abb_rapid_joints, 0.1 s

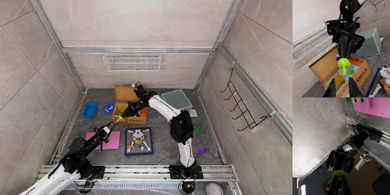R joints 37 117 104 -54 -71 64, 263 87 262, -46 84 -29, -44 -50 -74, 6. L joints -41 18 14 7 -2 29, 197 141 271, 77 -63 4, -54 -69 -47, 20. Camera -131 -48 905, 65 -1 -76, 0 -100 1
T_ROB_R: MoveAbsJ [37.0,116.7,104.3,-53.8,-71.4,63.8], vmax, fine, tool0;
T_ROB_R: g_MoveTo 6.1;
T_ROB_L: MoveAbsJ [-40.5,17.6,13.8,6.7,-2.4,29.5], vmax, fine, tool0;
T_ROB_L: g_MoveTo 20.4;

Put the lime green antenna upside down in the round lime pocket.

T_ROB_R: MoveAbsJ [36.5,117.0,104.6,-52.6,-73.1,63.9], vmax, fine, tool0;
T_ROB_R: g_MoveTo 0.0;
T_ROB_L: MoveAbsJ [-41.6,17.4,13.8,6.3,-3.3,29.5], vmax, fine, tool0;
T_ROB_L: g_MoveTo 19.8;
